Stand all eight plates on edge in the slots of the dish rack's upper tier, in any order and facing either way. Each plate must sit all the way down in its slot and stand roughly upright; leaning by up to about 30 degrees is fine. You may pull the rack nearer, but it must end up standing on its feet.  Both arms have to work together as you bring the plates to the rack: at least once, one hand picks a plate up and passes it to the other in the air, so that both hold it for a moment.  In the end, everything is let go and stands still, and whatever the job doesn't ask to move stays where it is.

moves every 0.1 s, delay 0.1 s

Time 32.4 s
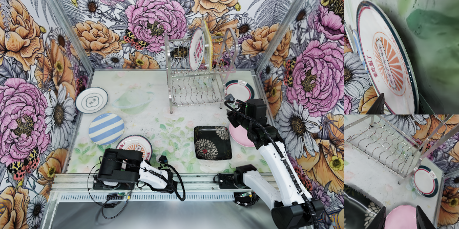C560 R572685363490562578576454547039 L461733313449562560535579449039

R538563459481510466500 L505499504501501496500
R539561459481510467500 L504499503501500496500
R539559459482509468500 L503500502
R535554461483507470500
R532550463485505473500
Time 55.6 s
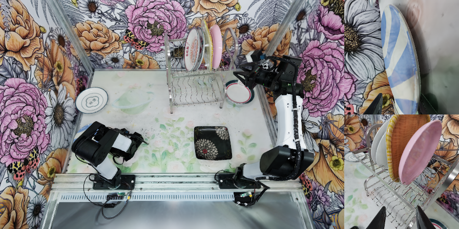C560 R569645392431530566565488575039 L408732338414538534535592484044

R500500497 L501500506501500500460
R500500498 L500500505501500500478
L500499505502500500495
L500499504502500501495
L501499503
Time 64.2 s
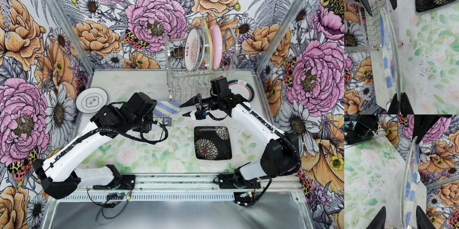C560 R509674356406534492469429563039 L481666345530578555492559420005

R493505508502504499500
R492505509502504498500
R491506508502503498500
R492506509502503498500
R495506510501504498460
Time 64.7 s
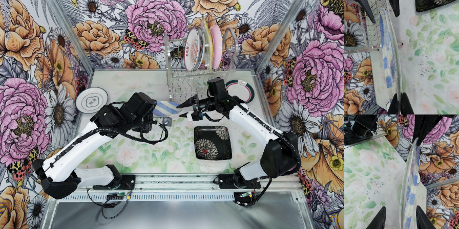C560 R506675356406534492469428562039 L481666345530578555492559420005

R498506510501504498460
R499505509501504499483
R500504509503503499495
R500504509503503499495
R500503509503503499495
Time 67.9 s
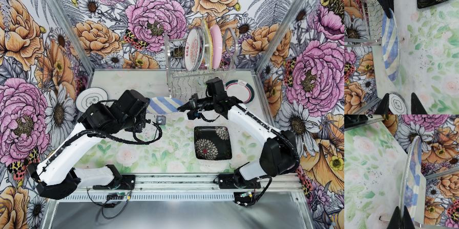C560 R506678360408539501470428563005 L471655344525577559499561421033

R498495492497495504496 L432500554508466506507
R499497495498496503496 L436508561508466506500
R499499497 L442520566507467507500
L445528569507468507500
R503497499497502500496 L448535567508470507500
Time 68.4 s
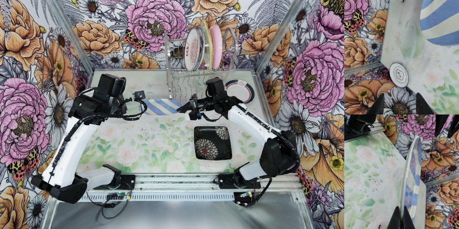C560 R505676358406535495470428563005 L445657363492573568528567431039

R506493498495505499496 L449537565510470507500
R517475491486513500496 L451540560511471507500
R527459484479519501496 L452543558513471507500
R536443481479525504496 L452548552513471507500
R542439484480528506496 L452551548514471507500
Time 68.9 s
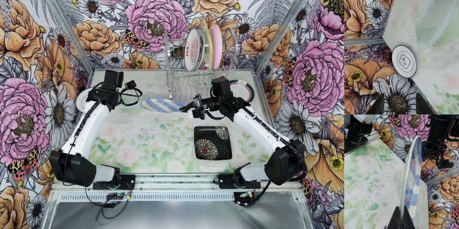C560 R511662352405530501481436574005 L424680385458568561543573447039

R544440493483532507496 L452554542515471507500
R545442501484535508496 L453557538515472508500
R545445511488536508496 L456559528512475508500
R545447517492537509496 L459560522510477508500
R542454523494536508496 L466555511506482507500
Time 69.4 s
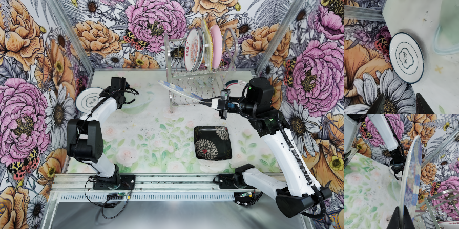C560 R528633345406516530516444581005 L408707397436560549548580465039

R540460526496535508496 L472551504502485506500
R538466529496533508496 L482531500502490505500
R537470532497532508496 L488516499502493504500
R535473533498530508496 L492506497503495503500
R535474533499529508496 L493504497502495502500
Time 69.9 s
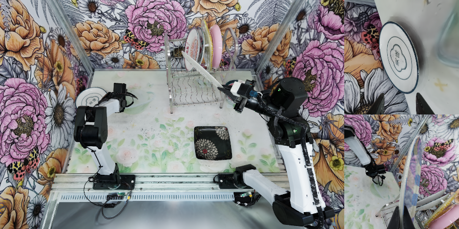C560 R540616349417507556545449573005 L402718399430557543548582470039

R534475534500528508496 L493506495501496502500
R534476536500527509496 L493507494500496502500
R532477540500526510496 L494507494500496502500
R533477544500526511496 L494507495499497502500
R532477548501525512496 L496506496
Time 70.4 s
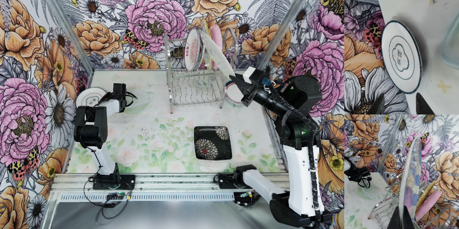C560 R547609355429503570563458566005 L401719398428555542548584472039

R532475549503525513496 L498504497
R530478551503523513496 L499502499
R528479552503522513496
R526483554503520513496
R524486555503519513496
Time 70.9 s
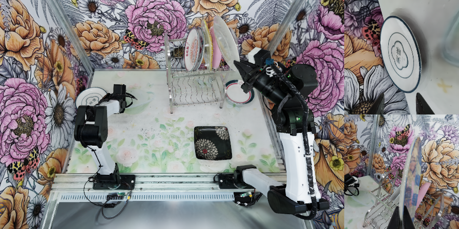C560 R552608367439501579575470559005 L400720397427555541547584472039

R522489555502518513496
R521492555502518513496
R519495556501517513496
R519500558499517513496
R519512565495517512496
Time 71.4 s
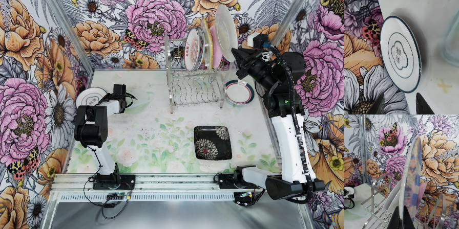C560 R552607384443497582581486556005 L400720397427555541547584472039

R519523569491518511496
R520531569489518509496
R523532567489520507496
R526529561491520504496
R526520555495520502496
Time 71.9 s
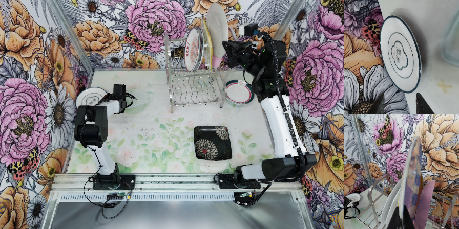C560 R548616399441503581581504559005 L400720397427555541547584472039

R528510541500520500496
R529503531503520498496
R530498523505519497496
R529495521506519497496
R529495521506519497496
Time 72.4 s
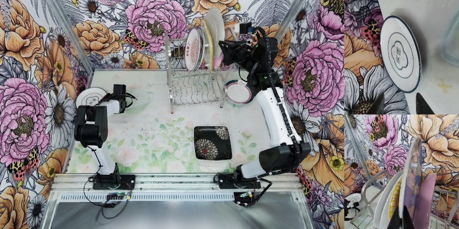C560 R547621406442507581581511557005 L400720397427555541547584472039

R529495521506519497496
R529495521506519497496
R529495520506519497496
R528495519505518497496
R526495516504516498496
R523495512503514498496
R518495508502512499496
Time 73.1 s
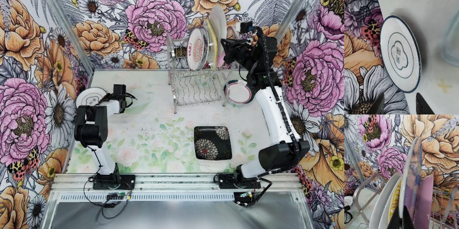C560 R550621410448506585585508552005 L400720397427555541547584472039

R513496505502509499496
R510496503501507500496
R510496503501507500496
R509497502501506500496
R507497502501505500496
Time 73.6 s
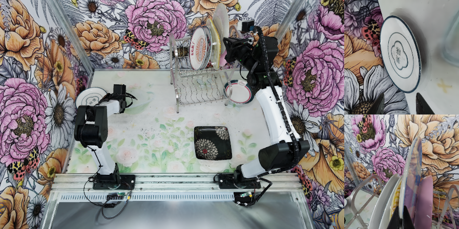C560 R553621411452505588588506548005 L400720397427555541547584472039

R506497501500504500496
R503498500
R500498498
R498499498
R497499497
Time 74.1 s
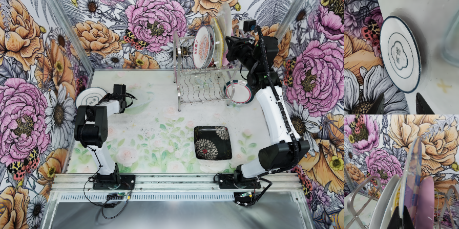C560 R555621412457505590590505542005 L400720397427555541547584472039

R497499497
R497499497
R497499497
R497500497
R497500498
R497501498
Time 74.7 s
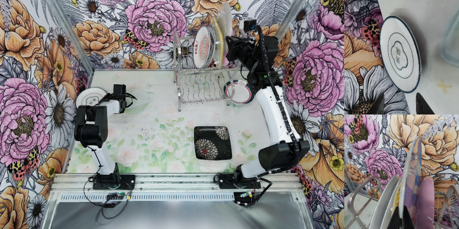C560 R555620412457505590590505542005 L400720397427555541547584472039

R497498496500497501496 L498509501
R497496495500497502496 L496519502
R498493494500496502496 L493526503
R498491493500496503496 L491528503
R498490492500496503496 L490525503
R498490491501495503496 L489520505
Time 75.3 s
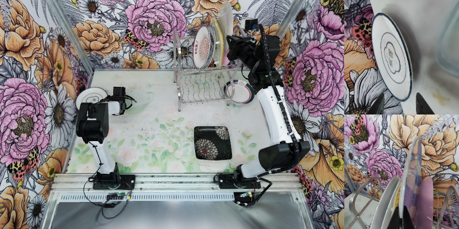C560 R556619411457505590590507543005 L397729398427556539547583471039

R498487490501495503496 L488514507
R498484488501495503496 L487510508
R498480486502495503496 L487505509
R498480485502495503496 L488501510
R499481484502495503496 L493497510
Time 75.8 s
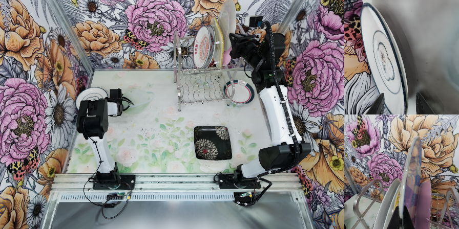C560 R557615410456503590590509544005 L392734400427556539548583471039

R499480482502495503496 L498497508
R499478481502495503496 L501497506
R499476479503495502496 L502497505
R500476478503495502496 L501497505
R500477477503496501496 L501497505
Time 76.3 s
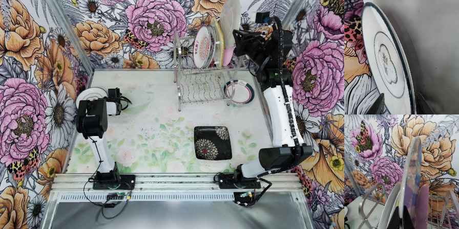C560 R559609407455501589589511545005 L391733401427556539547583471039

R500478476502496501496 L501497504
R500480477502497500496 L501498503
R501483476
R502486477500498499496
R501488472499498498496
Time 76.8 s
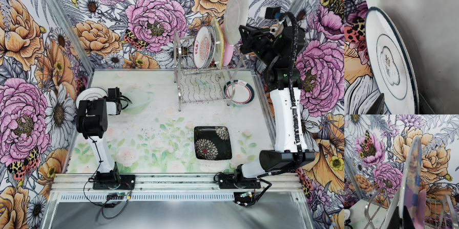C560 R562600401456496590589510544005 L391733402427555541547584472039

R499492470498497496496
R494499458499490497496
R490503447501484498496
R490520448499482499496
R489535454497480499496
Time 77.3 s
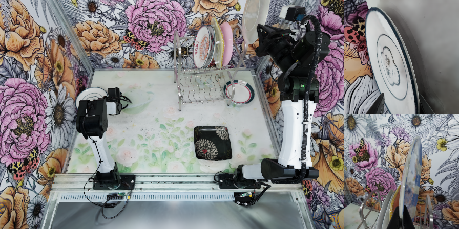C560 R573593386465492593594504535005 L391733402427555541547584472039

R487550474494480500496
R488561491491481500496
R486559510488483501496
R486552522487485501496
R482536525490485501496
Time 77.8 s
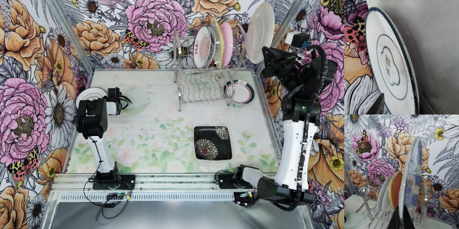C560 R579608381463498593593505537005 L391733402427555541547584472039

R480529527492486501496
R477524526493486502496
R475518524494486502496
R473511521496486501496
R473507518498487501496
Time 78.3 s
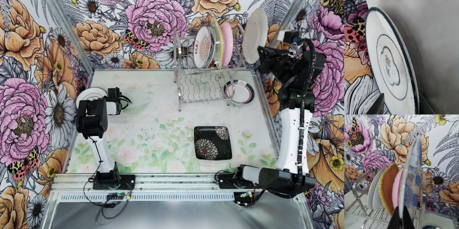C560 R580614391463504593593507537005 L391733402427555541547584472039

R473507517498487501496
R473509518498487501496
R472510520498487501496
R472512520497487502496
R471512519497487502496
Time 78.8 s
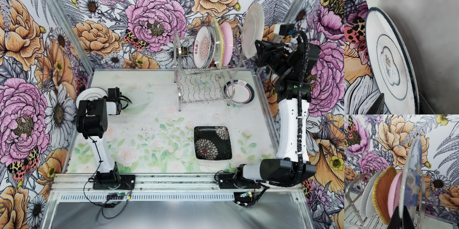C560 R579614399463504593593505537005 L391733402427555541547584472039

R471511517498488502496
R470509516499488502496
R470509515499487502496
R470508514499487502496
R470509514499487502496
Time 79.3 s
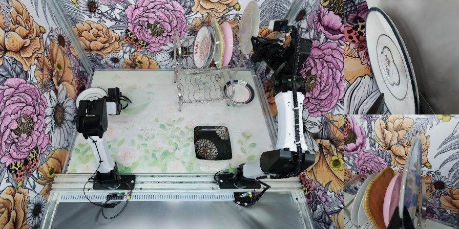C560 R578616407464504593593505536005 L391733402427555541547584472039

R469509512499487502496
R468509512499487503496
R470508507498487503496
R471507503498487503496
R472507500498487503496
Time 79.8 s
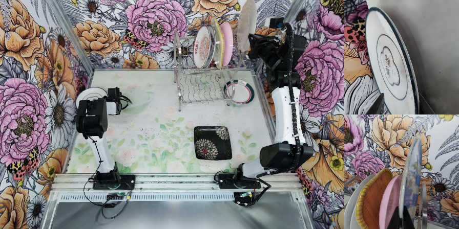C560 R577617411464504593593505536005 L391733402427555541547584472039

R472507499498487503496
R471507499498486503496
R471508499498486503496
R474508499498487502496
R480508498498489502496
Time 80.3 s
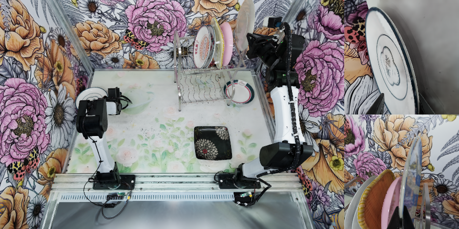C560 R573617412461504592592505539005 L391733402427555541547584472039

R487506497498492501496
R492505497498494501496
R495505498498496500496
R498505500
R500505501
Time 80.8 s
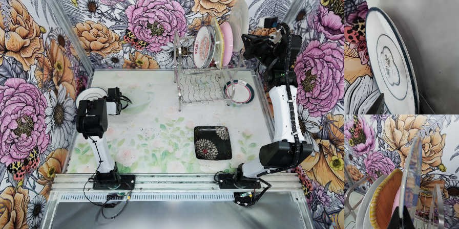C560 R570617411454504589589507546005 L391733402427555541547584472039

R501505501
R502504501
R502503500
R502503500
R502503500
R502502500
R502502501
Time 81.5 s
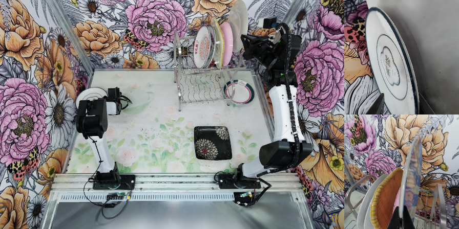C560 R569618411453504588588507546005 L391733402427555541547584472039

hold
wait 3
R499500504501501500496
R498500507
R498501510
R496499511
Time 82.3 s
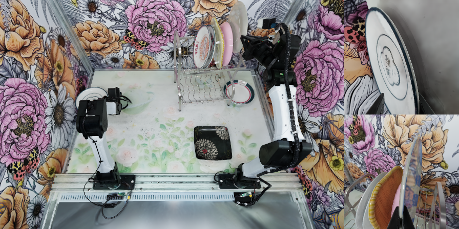C560 R570620412454506588589508546005 L391733402427555541547584472039

R494496509503500501496
R493492507504499501496
R494487503506499501496 L500500500500499500460
R495484501506499501496 L500500500500499500460
R496483499506500501496 L499499500501499500483
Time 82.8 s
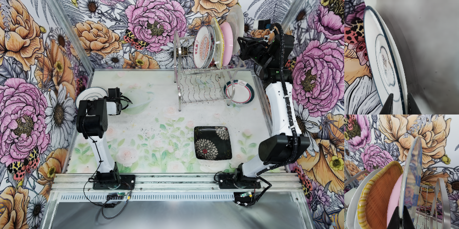C560 R569624416454509588589509545005 L391733402428556541548583471012

R496484499506500501496 L498497500502499500495
R496485499505500501496 L498497500502499500495
R497485498505499501496 L498497500502499500495
R497486498504499501496 L500487499
R498488498504500501496 L502477499
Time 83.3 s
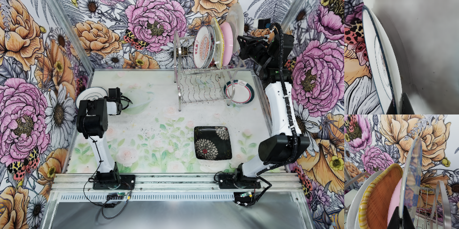C560 R568623416454507589589509545005 L392734402428556541548583471006

R499491499 L503468498
R499496499 L505459497
L506452499504499501495
L506446502506499502495
L504455503506499502495
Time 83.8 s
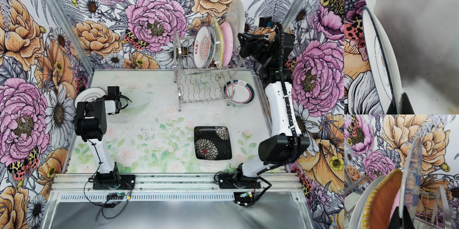C560 R568620416454503589589508546005 L392728399428558538549581468006

L504467502505499502495
L502476501504499502495
L501479501504499502495
L501478503505499503495
L501477505506499503495
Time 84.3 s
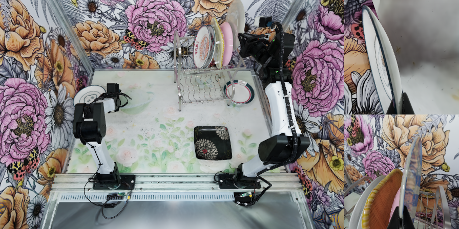C560 R568620416454503589589508546005 L393724399428559537550581468006

L500478505506499503495
L500481504506499502495
L499489503504499501495
L499496501
hold
